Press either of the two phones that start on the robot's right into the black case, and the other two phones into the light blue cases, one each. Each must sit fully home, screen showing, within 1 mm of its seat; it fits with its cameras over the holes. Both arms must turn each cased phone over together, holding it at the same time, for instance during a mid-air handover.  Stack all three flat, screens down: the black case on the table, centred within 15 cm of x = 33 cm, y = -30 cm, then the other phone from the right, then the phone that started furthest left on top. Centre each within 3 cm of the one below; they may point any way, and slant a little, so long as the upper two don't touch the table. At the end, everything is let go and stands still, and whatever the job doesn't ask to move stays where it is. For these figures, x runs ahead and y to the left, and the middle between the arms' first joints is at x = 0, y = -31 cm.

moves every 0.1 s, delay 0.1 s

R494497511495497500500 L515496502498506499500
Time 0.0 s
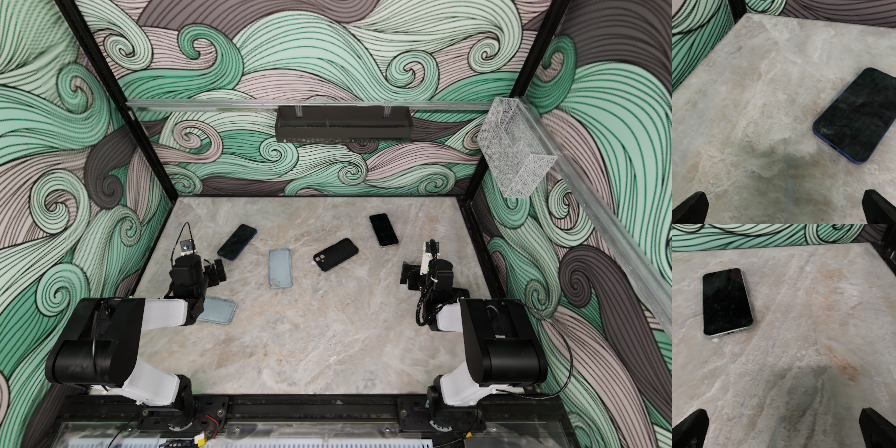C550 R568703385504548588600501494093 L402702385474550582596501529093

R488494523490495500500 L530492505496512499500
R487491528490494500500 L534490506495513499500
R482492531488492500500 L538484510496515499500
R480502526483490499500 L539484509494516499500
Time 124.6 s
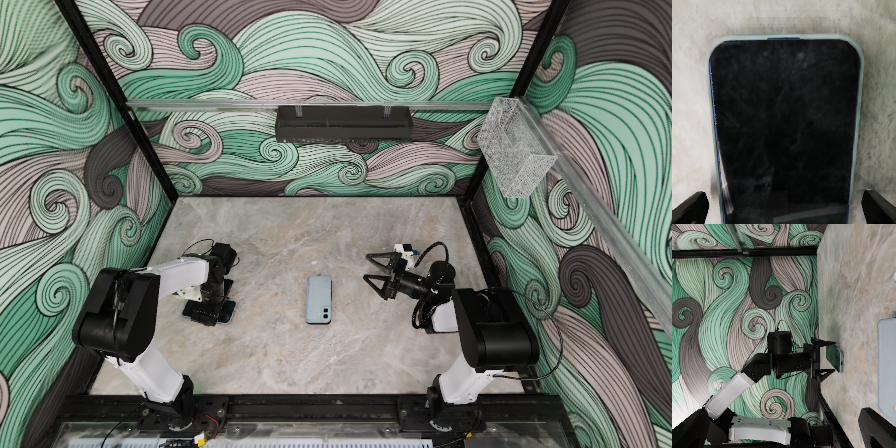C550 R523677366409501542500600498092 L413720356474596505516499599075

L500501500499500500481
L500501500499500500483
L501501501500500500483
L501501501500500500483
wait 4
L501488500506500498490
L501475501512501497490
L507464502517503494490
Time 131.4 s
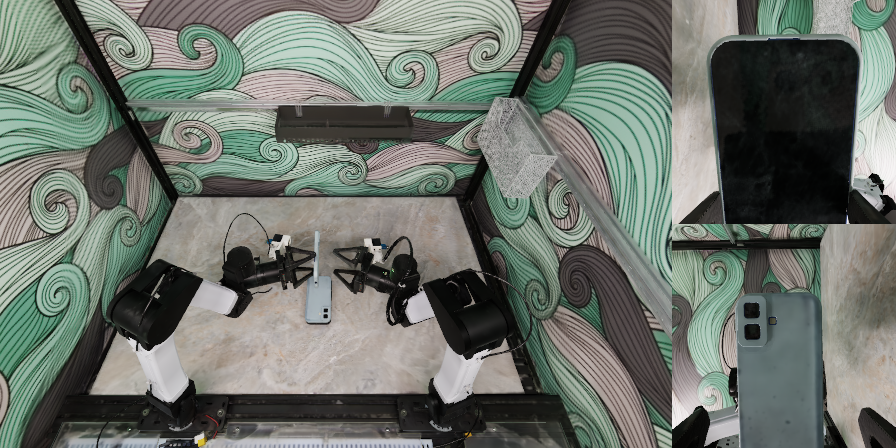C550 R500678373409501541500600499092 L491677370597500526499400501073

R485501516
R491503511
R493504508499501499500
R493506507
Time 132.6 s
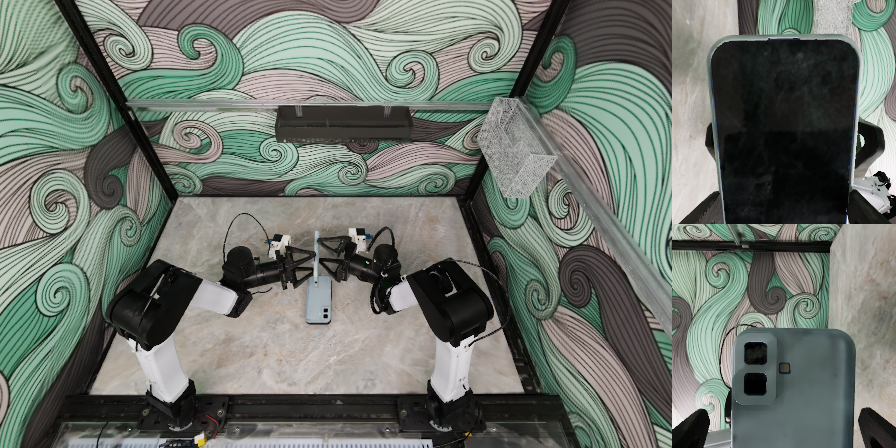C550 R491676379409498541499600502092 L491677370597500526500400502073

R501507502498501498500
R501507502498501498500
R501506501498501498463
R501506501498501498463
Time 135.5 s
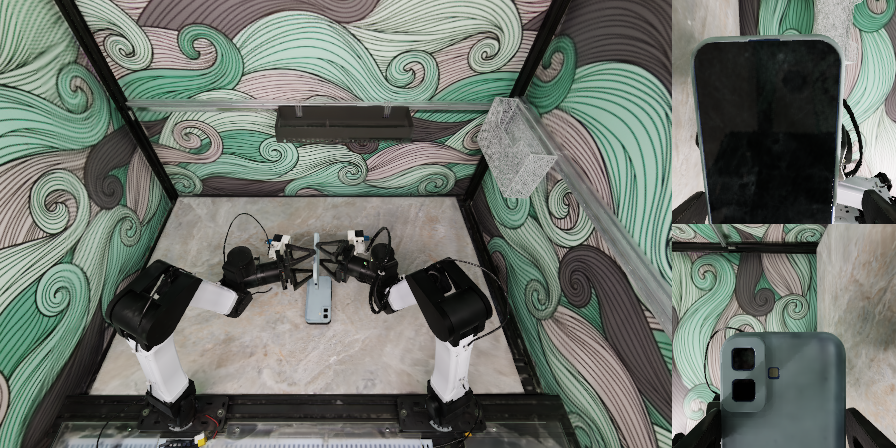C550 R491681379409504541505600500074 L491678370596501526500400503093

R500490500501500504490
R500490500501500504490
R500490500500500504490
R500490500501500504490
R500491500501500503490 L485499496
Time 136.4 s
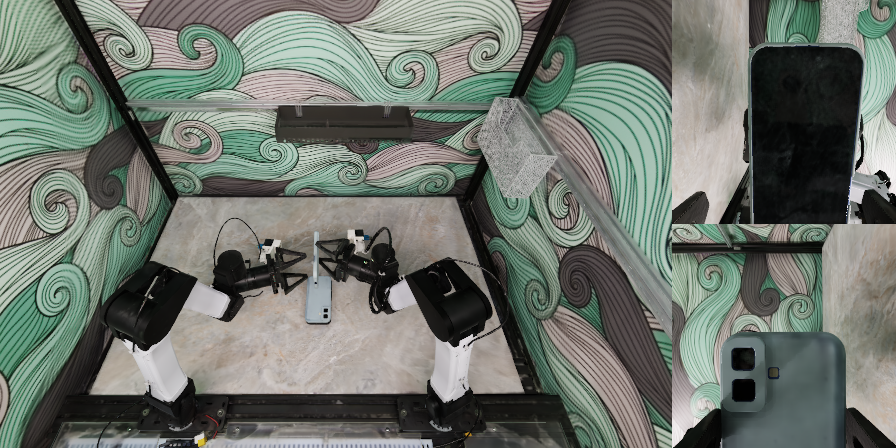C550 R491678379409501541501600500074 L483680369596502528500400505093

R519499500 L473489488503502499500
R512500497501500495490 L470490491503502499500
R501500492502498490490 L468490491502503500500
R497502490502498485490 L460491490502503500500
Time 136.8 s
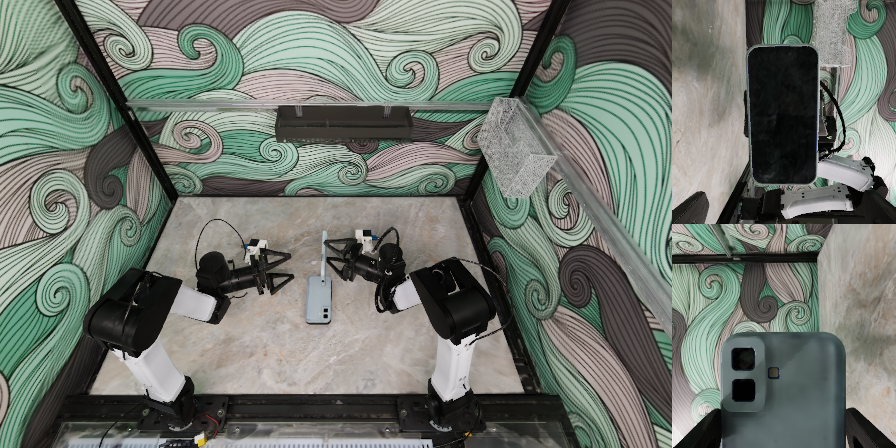C550 R496680381410504544504600498074 L473678367596500527499400503093

R497501491502498487490 L470491492
R497506493501499485490 L472498489500504500500
R498509496500500482490 L469503488499504500500
R497508497501500480490 L461504488499503500500
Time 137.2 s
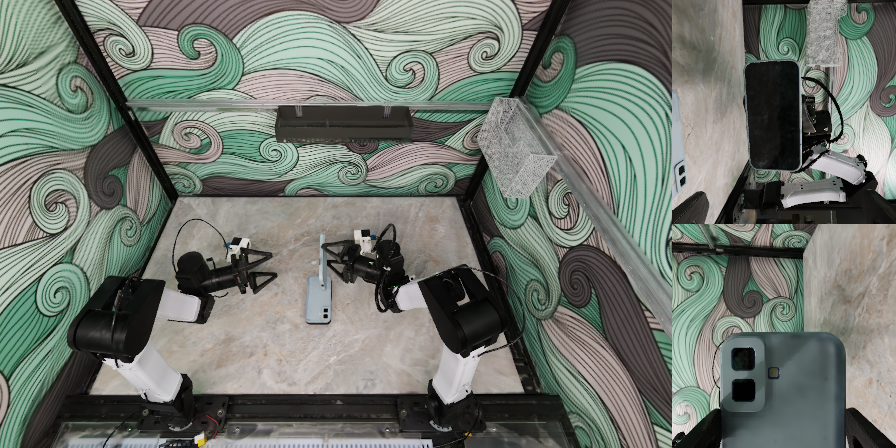C550 R495683378411516543516599498074 L461677366596499527499400501093

R497500498502500485490 L471501491
R498503497503500482490 L488499491499504500500
R498508495502500477490 L499499492499504500500
R497510494502500473490 L501499494499503500500
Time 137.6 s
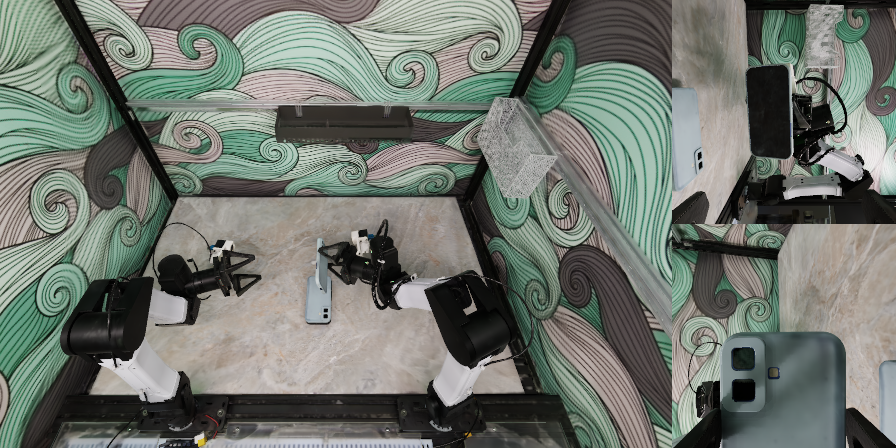C550 R494686378415530543533595498074 L453677366596499528499400501093

R497508493502499471490 L501499496
R500511493502500469490 L501499497
R503514492501500468490 L501499498
R505516491501500468490
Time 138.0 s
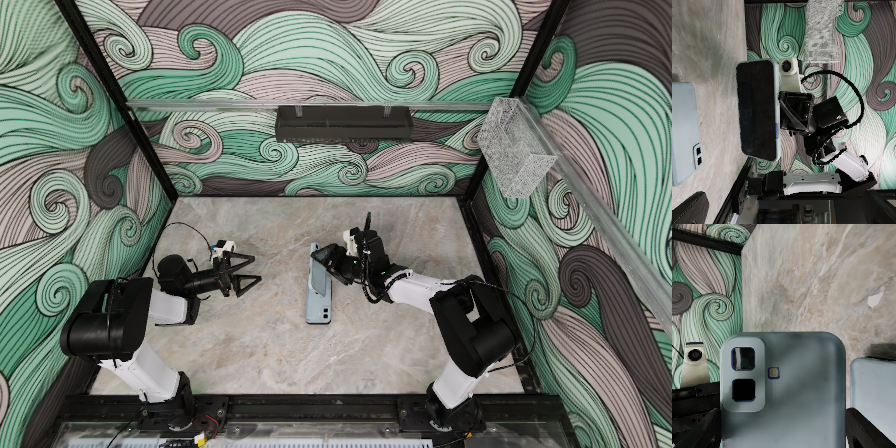C550 R491689377426551544556583500074 L453676365596499527499400500093

R506515490500500468490 L500502499
R506515491500500468490 L500503500
R506516491500500467490
R507521491499501466490
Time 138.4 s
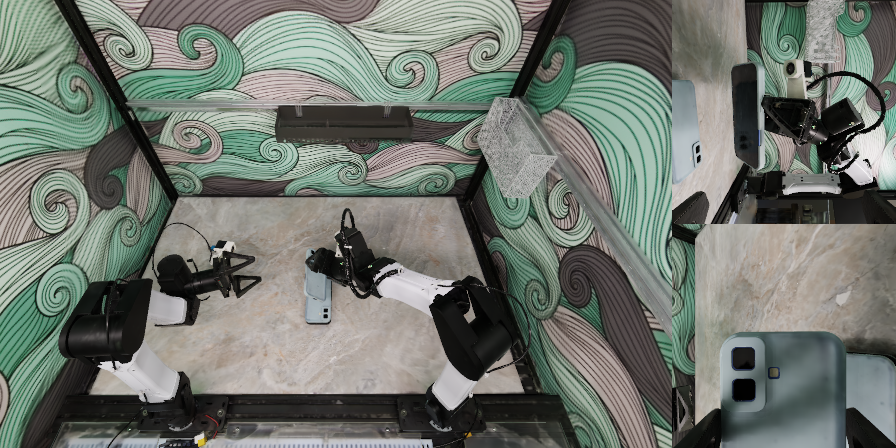C550 R489691375441567545576565502074 L454677365596499527499400501093

R510526490498501465490
R512527489497502465490
R513525490497502465490
R514523490498502466490
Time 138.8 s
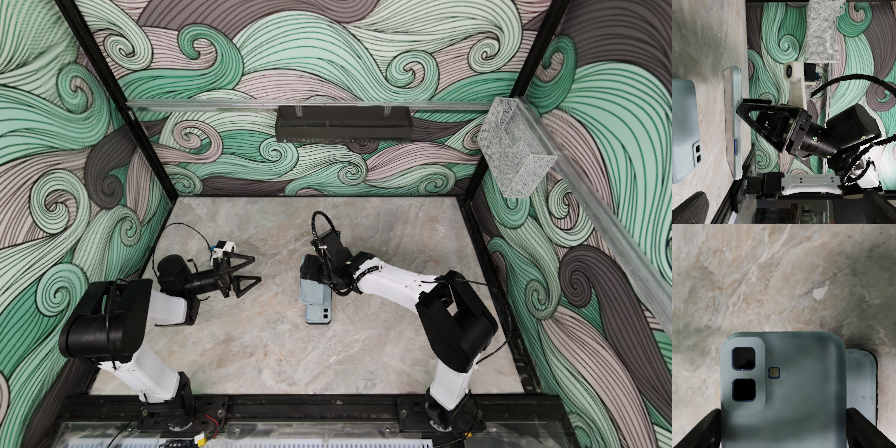C550 R487698373463581545591541501074 L454677365596499527499400501093

R515522490498501466490
R518525490497501468490
R519525491496501471490
R521520492496501477490
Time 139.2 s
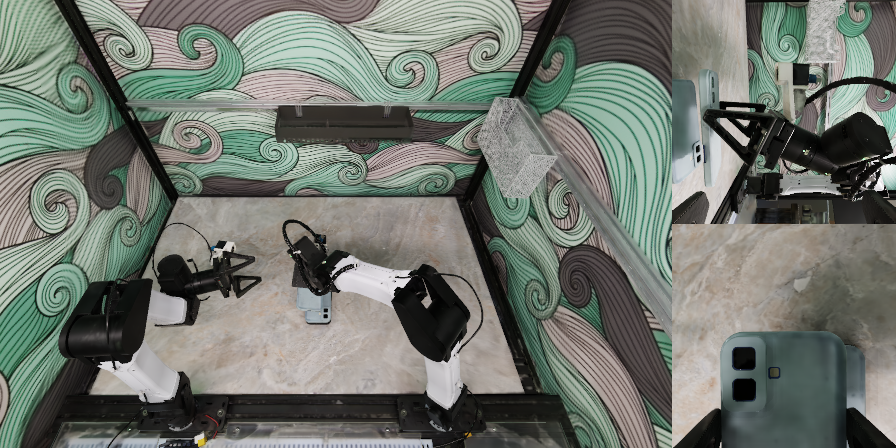C550 R486704372483587545598519501074 L454677365596499527499400501093

R521516492495501481490
R519512493496500485490
R515510494496500487490
R514510493496500488490
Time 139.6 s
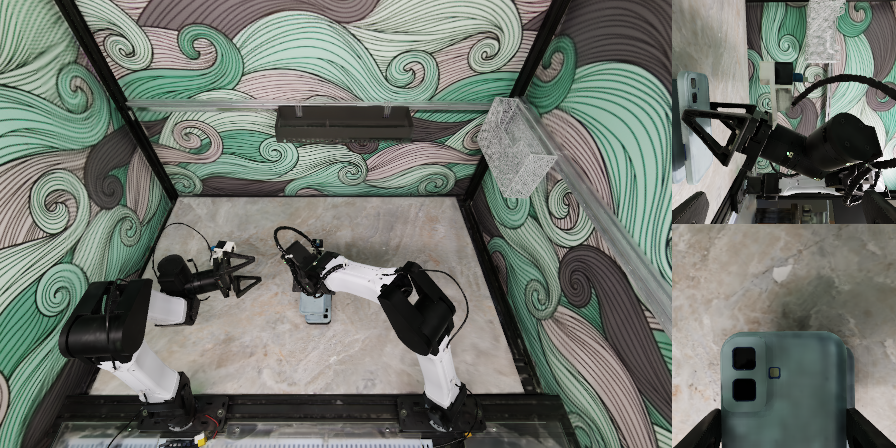C550 R488709372491589544600510499074 L454677365596499527499400501093

R513511493495499488490
R514511492495499489490
R514510492495499489490
R514507492496499490490
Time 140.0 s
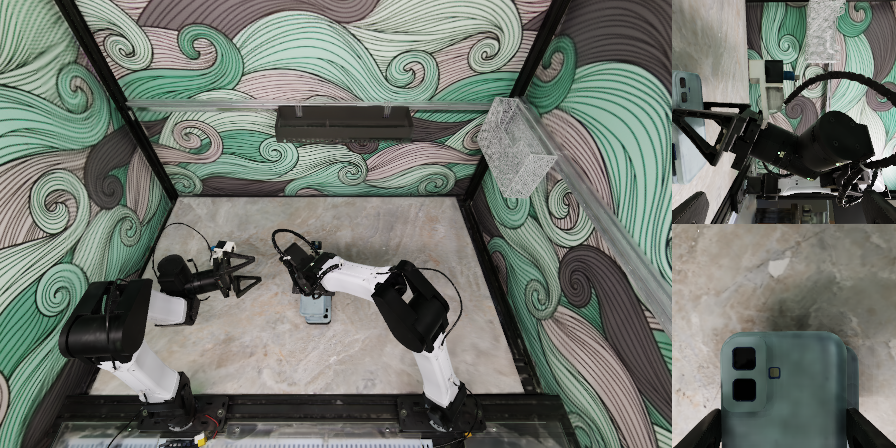C550 R488712372494590542600507499074 L454677365596499527499400501093

R514504492496499490490
R514502493497499490490
R514502493497499491490
R514502492497499491490
R513502492497499491490
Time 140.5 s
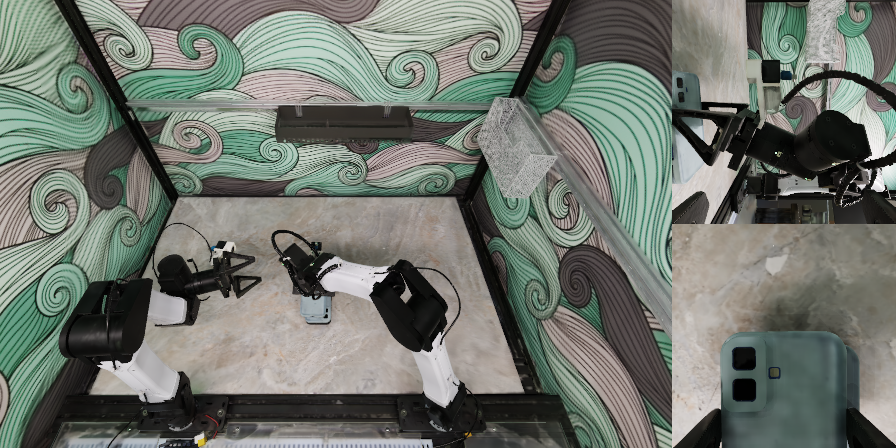C550 R488712372495590542600506499074 L454677365596499527499400502093

R513502492496499491490
R511503493497500493490
R510503494497500494490
R508504495497500496490
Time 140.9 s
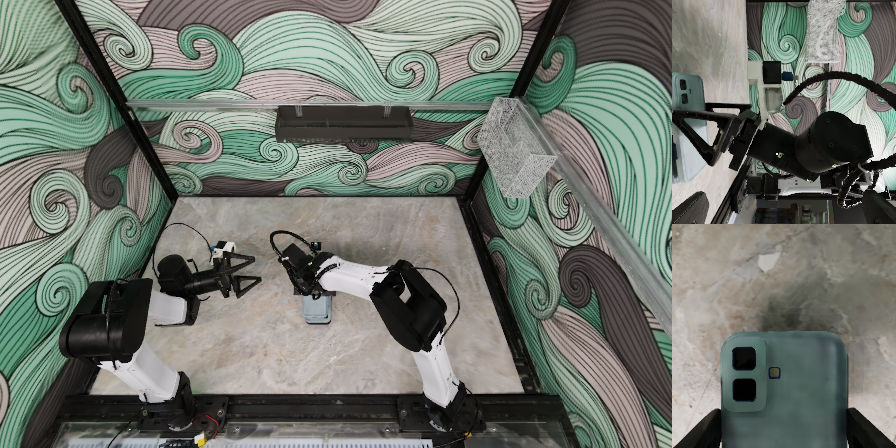C550 R490712371499591541600501500074 L454677365596499527499400502093

R505503496498500497490
R502502498
hold
hold
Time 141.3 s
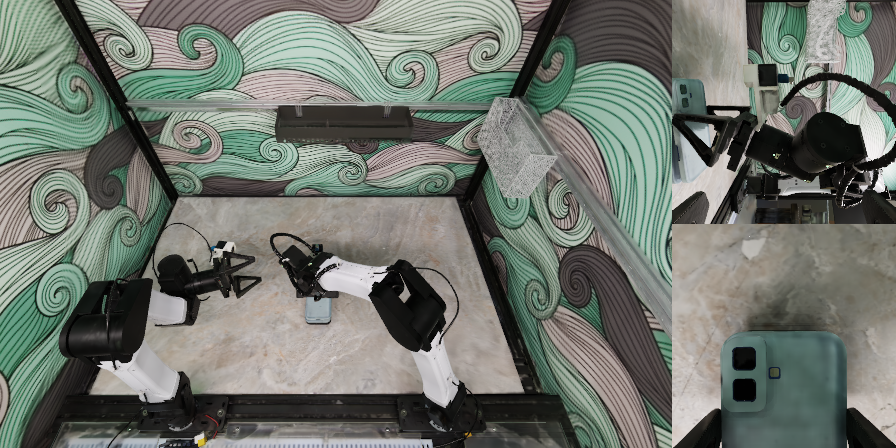C550 R492713370502592539600498500074 L454677365596499527499400502093

R498499501
R498499501
hold
hold
hold
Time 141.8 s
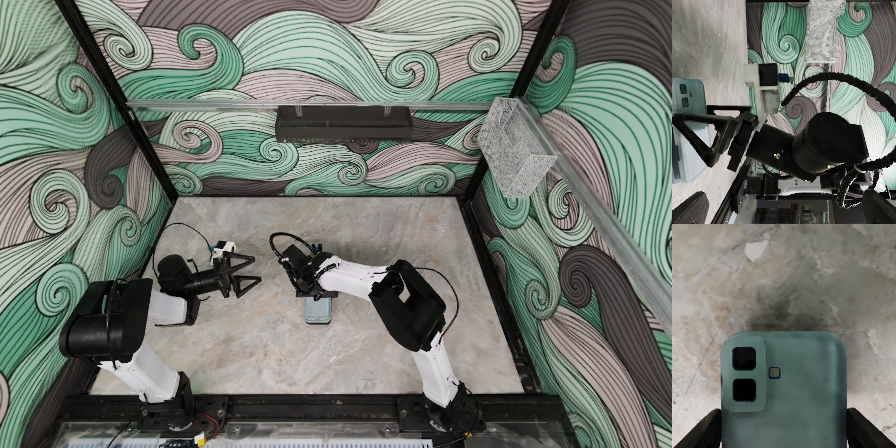C550 R491713370502592539600498500074 L454677365596499527499400501093

hold
R500500500500500500519
R500499500500500500519
R500499500500500500516
hold
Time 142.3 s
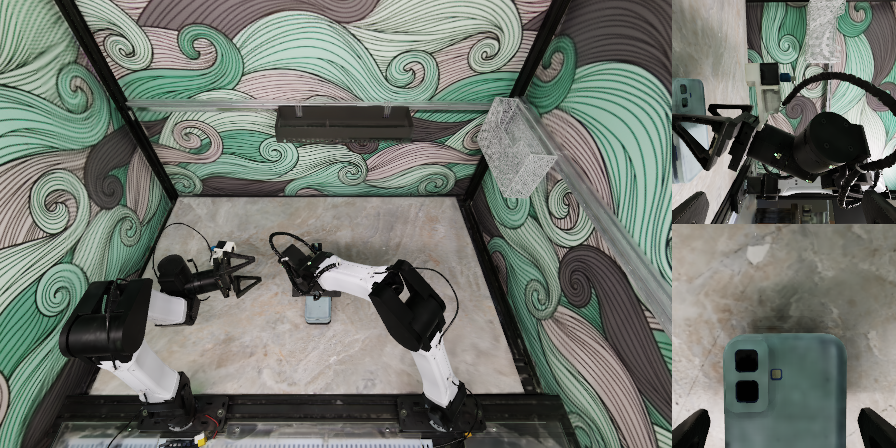C550 R491712370502592540600498500092 L454677365596499527499400501093

R502489498501500502500
R501477499503500505500
R502465491501500503500
R502454482499500501500
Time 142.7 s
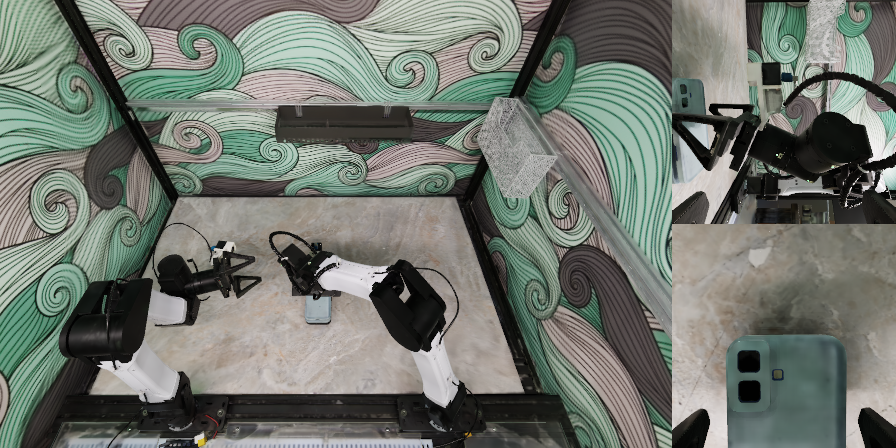C550 R491710370501591541600499500092 L454677365596499527499400501093

R502450470
R502449462498501499500
R507453455
R510454453499503499500
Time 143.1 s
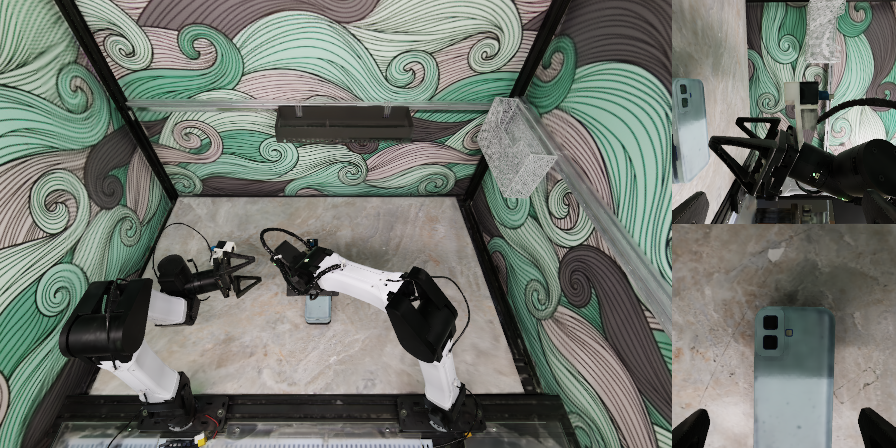C550 R488696361500592540600499503092 L454677365596499527499400501093

R512467467499503499500
R512479482499504500500
R511489494499504500500
R510494499500504500500
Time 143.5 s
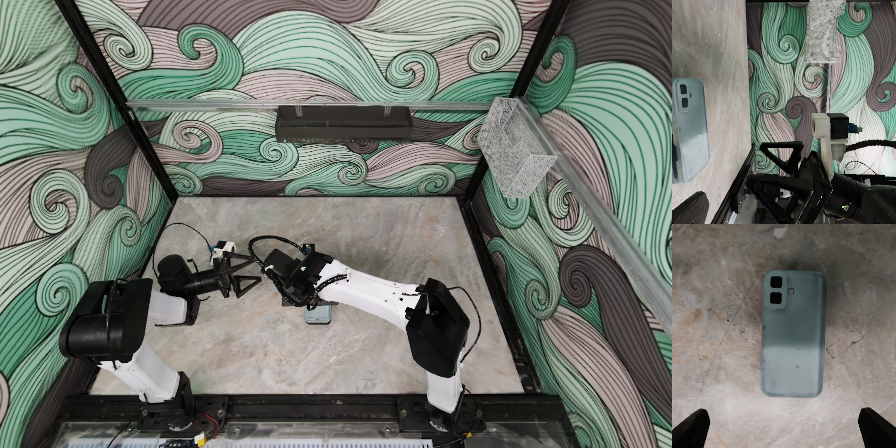C550 R489689352500592540600498504092 L454677365596499527499400501093

R508494500500503500500
R507493500500503501500
R506493500
R504494500
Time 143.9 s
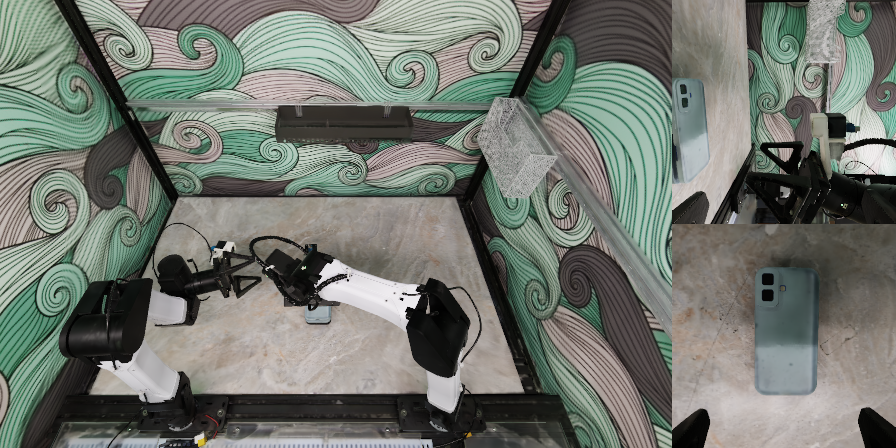C550 R490689352502592539600497501092 L454677365596499527499400501093

R502496500
hold
hold
R500502500
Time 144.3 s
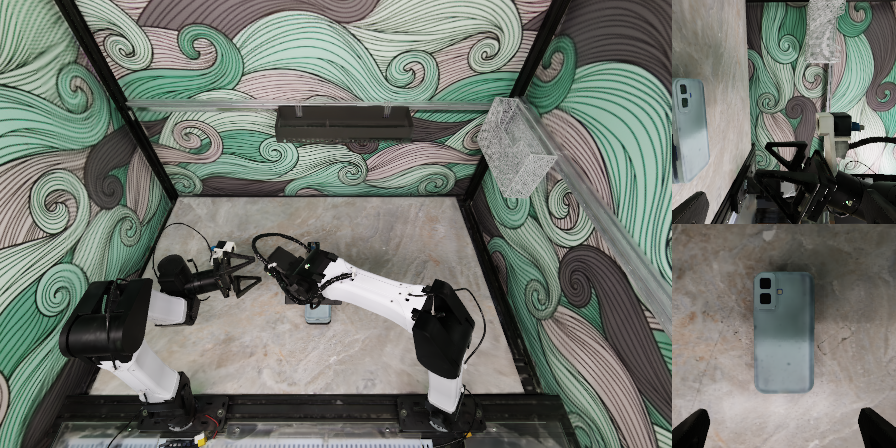C550 R491687352501592540600499501092 L454677365596499527499400501093

R500502500
R500502500
R500502499
R500502499
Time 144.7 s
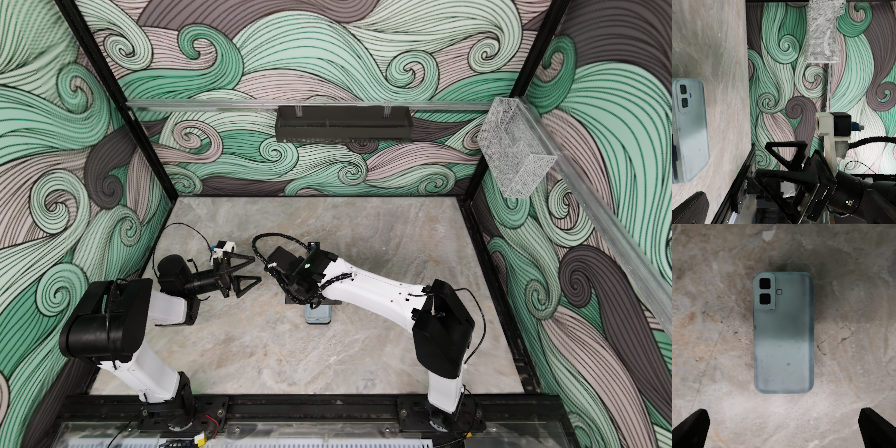C550 R491687352501592540600499500092 L454677365596499527499400501093

R500502499
R500502499
R500502499
R500502499
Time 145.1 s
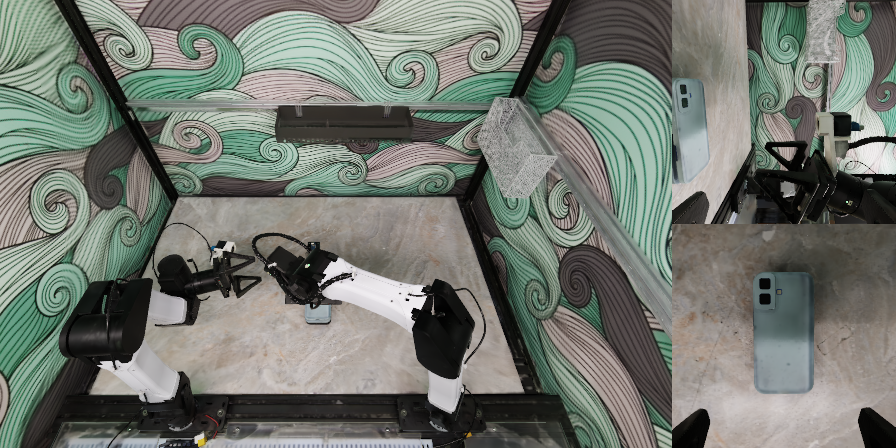C550 R491687352501592540600499500092 L454677365596499527499400501093

R500502500
R500502499
hold
hold
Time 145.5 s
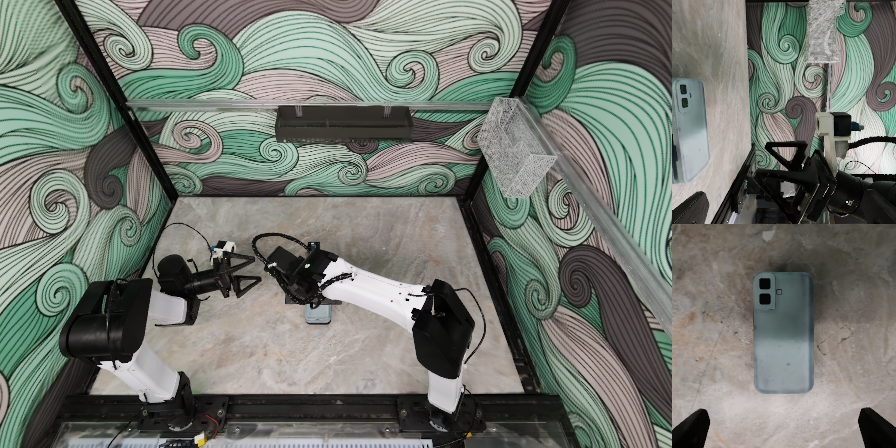C550 R491687352501592540600499500092 L454677365596499527499400501093

R500502499
done
